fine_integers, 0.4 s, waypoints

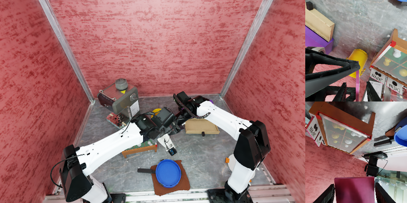R 275 -4 202, -20 72 -67, -82 -49 -29, 55. L 259 9 214, 48 -25 -84, -35 83 -44, 27. Camera -99 62 803, 70 -1 -71, -4 -100 -2
27490,-385,20221,-21712,10581,7164,5481,25919,911,21375,-6382,25890,-5119,2660

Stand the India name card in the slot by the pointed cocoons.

27421,-425,20097,-21726,10608,7196,4766,26204,761,20700,-6255,26127,-5041,2684
